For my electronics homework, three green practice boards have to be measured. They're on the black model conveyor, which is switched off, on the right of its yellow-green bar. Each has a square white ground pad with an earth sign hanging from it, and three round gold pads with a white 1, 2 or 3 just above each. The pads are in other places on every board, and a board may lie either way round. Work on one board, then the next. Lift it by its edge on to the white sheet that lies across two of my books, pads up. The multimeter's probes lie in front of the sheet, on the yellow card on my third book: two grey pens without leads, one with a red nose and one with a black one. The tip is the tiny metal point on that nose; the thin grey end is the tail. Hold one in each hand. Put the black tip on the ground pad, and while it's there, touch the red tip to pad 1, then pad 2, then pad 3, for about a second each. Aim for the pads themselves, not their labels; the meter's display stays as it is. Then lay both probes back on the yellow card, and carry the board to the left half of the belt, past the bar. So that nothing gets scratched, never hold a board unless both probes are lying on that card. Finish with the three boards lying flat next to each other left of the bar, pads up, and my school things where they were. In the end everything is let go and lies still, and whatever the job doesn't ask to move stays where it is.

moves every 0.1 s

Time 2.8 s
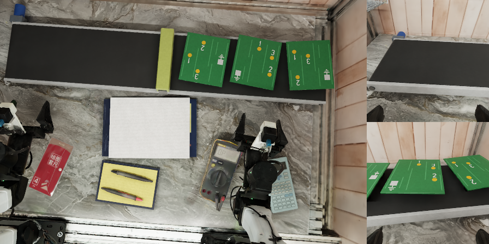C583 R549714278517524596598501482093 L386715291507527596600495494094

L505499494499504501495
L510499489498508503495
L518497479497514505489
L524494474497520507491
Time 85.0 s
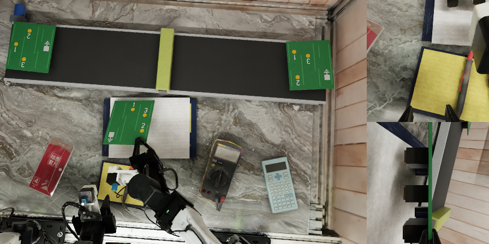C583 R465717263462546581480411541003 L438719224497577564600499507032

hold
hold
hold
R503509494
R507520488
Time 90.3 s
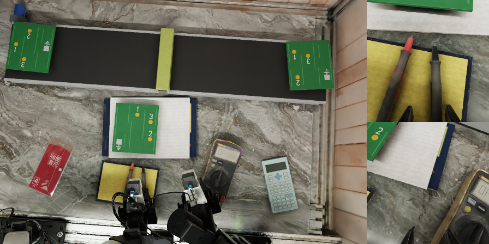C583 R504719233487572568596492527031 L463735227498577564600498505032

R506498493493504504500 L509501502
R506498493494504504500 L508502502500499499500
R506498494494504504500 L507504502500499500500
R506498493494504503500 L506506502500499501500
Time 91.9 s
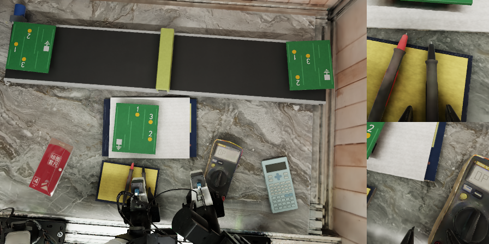C583 R506718231488577563598499520031 L465737227496577564600501506032

hold
hold
hold
hold
hold
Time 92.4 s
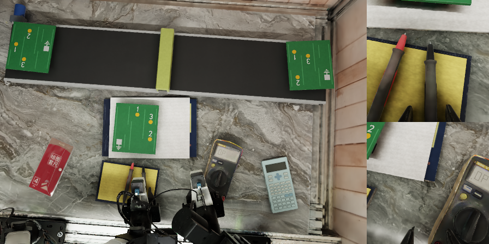C583 R506718231487577563598499520031 L465738227496577564600500506032

L501499500500500499484
L502499500500500499484
L500499500500500499485
L500499500500500500494
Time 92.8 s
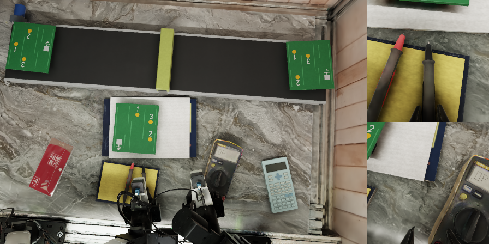C583 R506718231487577563598499520031 L465737227497577564600499506014

hold
hold
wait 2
L499499500500500500495
L499499500500500500495
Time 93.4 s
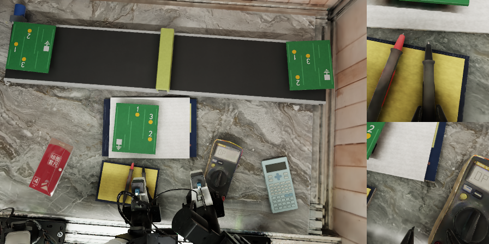C583 R506718231487577563598499520031 L466737227497577564600499506012

hold
L499499500500500500504
hold
L499499500500500500490
hold
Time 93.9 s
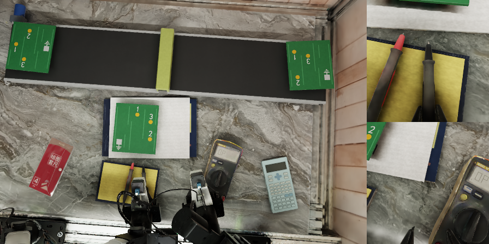C583 R506718231487576563598500520031 L466737227497577564600499506012

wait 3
L500493500500500498490
L501487501500500497490
L496476503500500497490
L491465507500500497490
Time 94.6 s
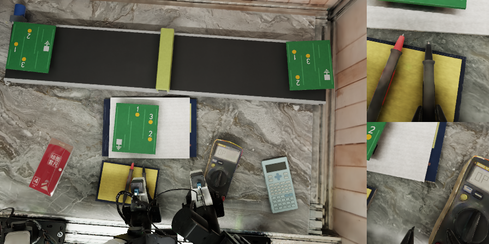C583 R506718231487576563598500520031 L466735227499577563600496506012

L483460511497500498490
L475461514494500501490
L471469514488500501490
L472476512484501500490
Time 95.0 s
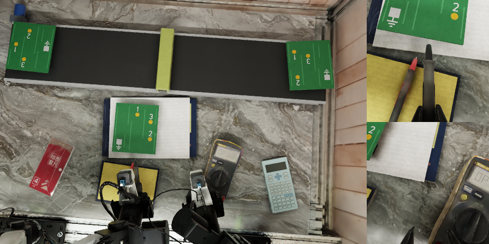C583 R506718231487576563598500520031 L461722233502582558599490511012

L474481510480502497490
L478482507478502495490
L481484506477503493490
L483485504476503492490
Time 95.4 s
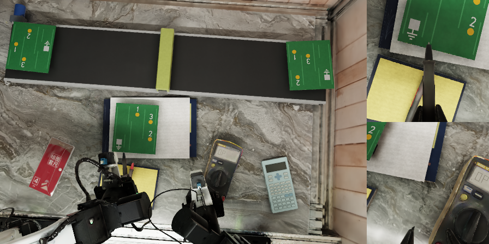C583 R506718231487576563598500520031 L454716238507591540597485518012

R489501499500502500500 L487487505476504491490
R478501497500505500500 L491487506476504489490
R466502495500509500500 L496488507478505487490
R463501496501514501500 L501487507481505485490
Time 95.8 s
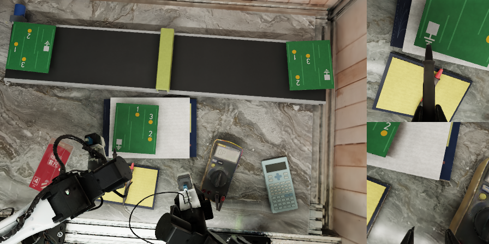C583 R497718229488578562598498521031 L448715243513598517595483526012

R469500498502516502500 L504487504485506486490
R470499499503518503500 L505486505486506486490
R471499498503519503500 L506486507487505486490
R472500497502517501500 L504488509487504487490
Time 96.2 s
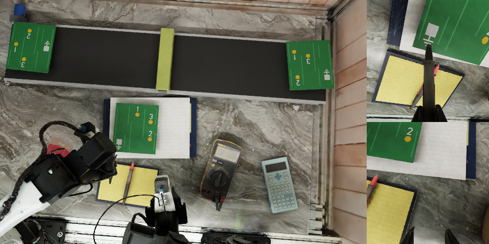C583 R481718228494577564600500510031 L446713246525597504592475530012

R474503496501517499500 L503492509486504488490
R476503495501517497500 L503495508485504489490
R479504494500516496500 L503495508486504489490
R481505494500515495500 L505496505488504490490
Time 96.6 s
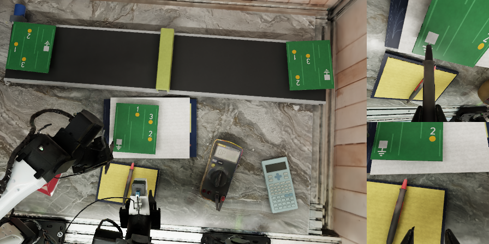C583 R466718226499577564600505497031 L444713251533594491589472535012

R489505495501514493500 L505497502490504492490
R493505495501512492500 L506498500492504493490
R499505496501510492500 L505498500493504494490
R507505497501507491500 L505497500495503495490
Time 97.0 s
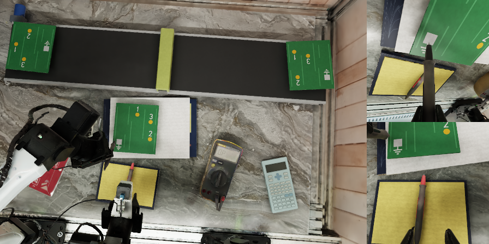C583 R457718224503577564599507488031 L445713252537592484588471536012

R509504498501506491500 L505498500497503496490
R509505498501505490500 L506498499498503497490
R508505499501505490500 L505499500498502498490
R509505499501504490500 L505500500498502498490
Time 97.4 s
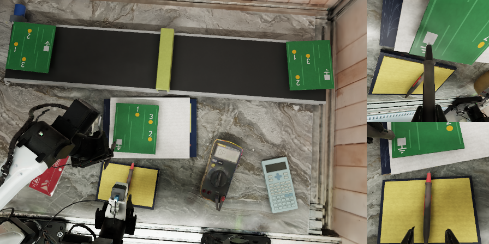C583 R453718224506577564598507482031 L445714252538591482588471537012

R511505499500504490500 L505500501498502498490
R511505499500503490500 L505499501498502498490
R510505499500503490500 L505499501498502498490
R513506499500502489500 L504499500499502498490
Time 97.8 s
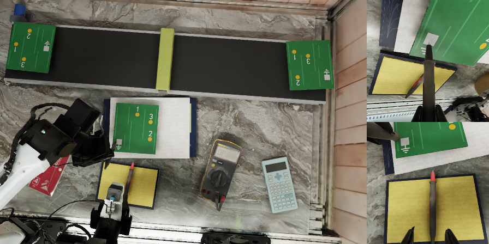C583 R451718224507577563598508480031 L445714252537591481589472537012

R515506499500502489500 L504498500499501498490
R518506499500501489500 L504498500499501498490
R518506499500501490500 L504498500499501497490
R517506499500500490500 L504498500499501497490
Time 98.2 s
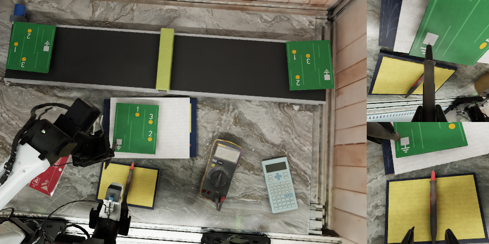C583 R451718224508577563597507479031 L445714252538590480588471537012

R517506499500500490500 L503498500
R516506500500500491500 L503498501
R513505500501500492500 L502499501
R510503500501500495500
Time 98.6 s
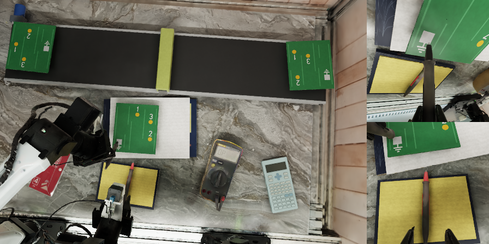C583 R453719223513576563598501479031 L446714252539590479588470536012

R508503500501500496500
R505502500
R503501500
hold
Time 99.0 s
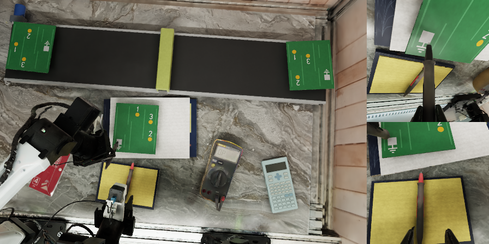C583 R455719223515576564598498479031 L446714252539590479588470536012

hold
hold
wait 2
R495508506500500504500
R491516512501500507500
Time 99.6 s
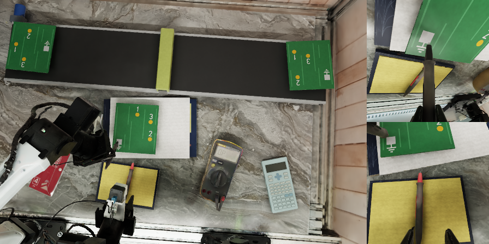C583 R455721223515575564598499479031 L446714252539590479588470536012

R488524517501500508500
R485525519501500508500
R484521518501500507500
R487519513501499504500
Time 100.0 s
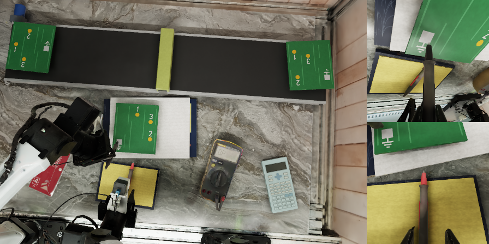C583 R454729227512576564598502478031 L446714252539590479588470536012

R490516508500499502500
R494515507
R496513506500500500500
R497509506
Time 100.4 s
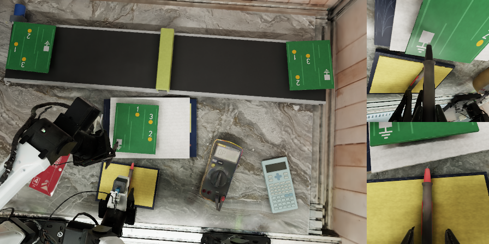C583 R453733227513576564598501479031 L446714252539590479588470536012

R497508506500500500500
R498507506500500499500
R499508505
R500509505499500498500
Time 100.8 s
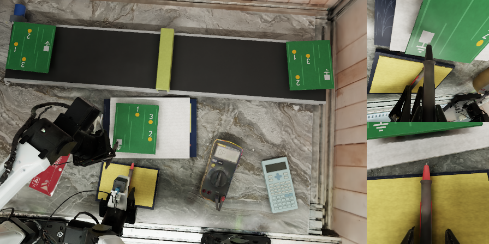C583 R453736227514576564598499479031 L446714252539590479588470536012

R499506505
R498504505
R497502505
R497501505
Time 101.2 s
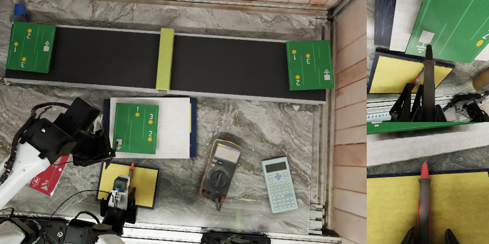C583 R454737227515576564598498479031 L446714252539590479588470536012

R497500505
R497500505
R497500505
R497500503
R496500501
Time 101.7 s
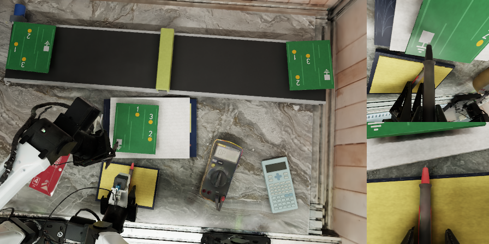C583 R454737229515576564598498479031 L446714252539590479588470536012

R497500500
R497499500
R497499499
R498499499
R498499499
R498499499
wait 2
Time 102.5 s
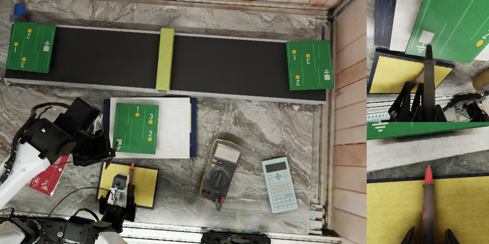C583 R453737229515576564598499479031 L446714252539590479588470536012

hold
hold
hold
R501501500500500500485 L500501500
R500501500500500500485 L501501501
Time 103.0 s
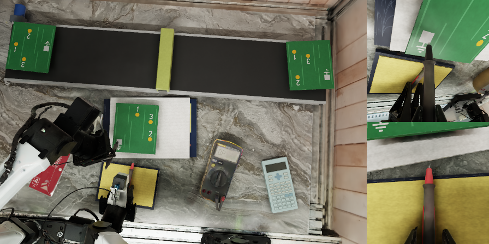C583 R453737229515576564598499479022 L446714252539590479588470536012

R500501500500500500486
R500501500500500500494 L501502501
R500501500500500500492 L501503500
R500501500500500500495 L501503500
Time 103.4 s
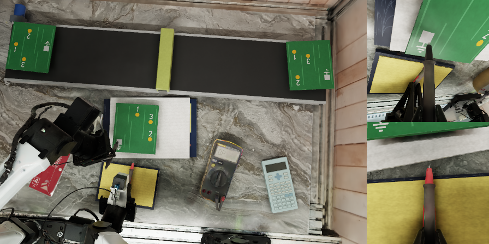C583 R453737229515576564598499479012 L446714252539590479588470536012

R500501500500500500488 L500504500499500501490
R500501500500500500488 L500504499
R500495500500500502489 L500505499
R500489501500500503490 L500504499
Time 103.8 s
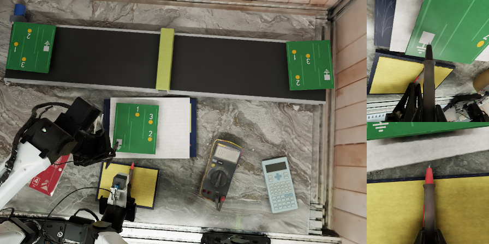C583 R453737229515576564598499479011 L446714252539590479588470536012

R507479502500500503490 L500504499498500501490
R514470503501500504490 L500504499
R525462506499501503490 L500505499
R534460510497501502490 L500503500
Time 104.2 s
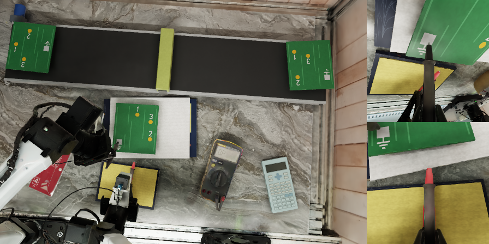C583 R455730230512576564598503478011 L446715252539590478588471536012

R534466515492503503490 L501503500
R531472517488503505490 L500503500499500501490
R523477519485504508490 L500504500
R518479519482503511490 L500504500
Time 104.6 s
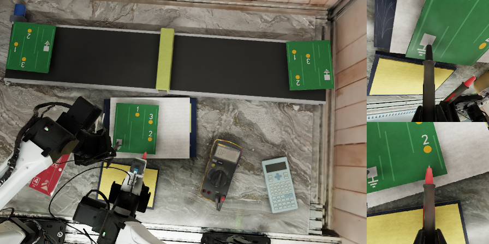C583 R463722237511582557595508471011 L446716252539590478588471536012

R512479518481503513490 L500504500
R506476519481503516490 L500503500
R498473520482503519490 L500503500
R495474519482502520490 L500504499499500501490
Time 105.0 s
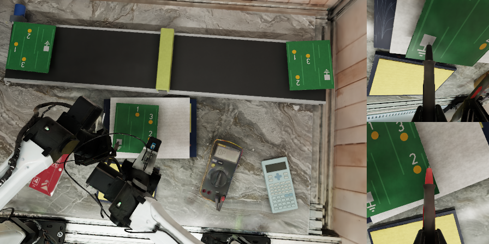C583 R468718246506592540591512460011 L446716252539590478588471536012

R490477520482502521490 L500504499
R486482521482502521490 L500505499
R481489522482502521490 L500504499499500501490
R479494522481502521490 L500503499
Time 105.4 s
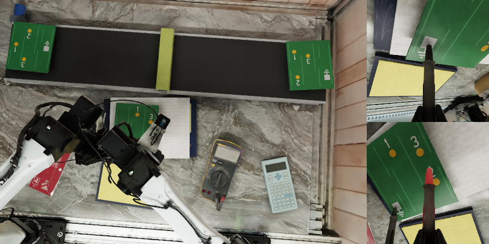C583 R466712258488597523583522448011 L446717252538590478589471537012

R478494522482502521490 L499503499498500501490
R477490522483502521490 L499503499
R481489513488501517490 L500503498
R483489510489500515490 L500503498
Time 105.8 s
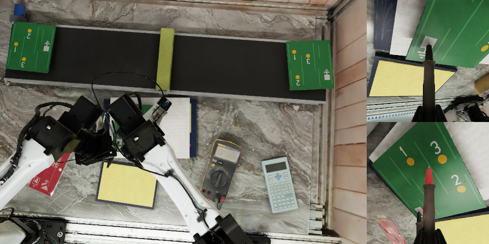C583 R462712266474596511576527440011 L446717252538590478589471537012

R485490507489500514490 L499503499
R485490511490501514490 L499503499
R489492509492501512490 L499503499
R491494505493501510490 L499503498
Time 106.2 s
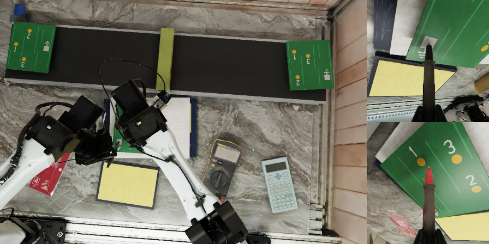C583 R459712270465594502571528436011 L446717252538590477589472537012

R490493503494501508490 L499503498
R490494505494501508490 L499503498
R491494505495501508490 L499503499
R494497503495501506490 L499503499
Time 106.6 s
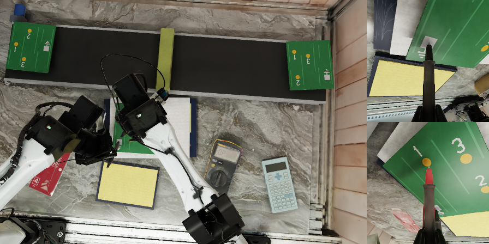C583 R458713272462592498570528434011 L446717252538590477589472537012

R495499501496501505490 L499503499
R494497500497500504490 L499503498
R495495500498500504490 L499503498
R495493501499500504490 L499503498
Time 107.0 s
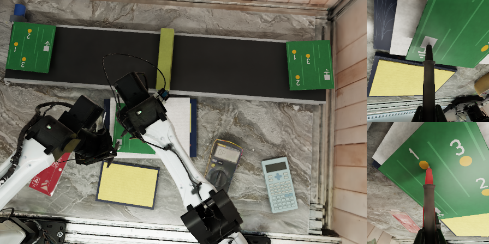C583 R458715272461592496569526432011 L446717252538590477589472537012

R496492500499500504490 L499503498
R496492501499500504490 L499503498
R496492500499500504490 L499503498
R496493501500500504490 L499503498
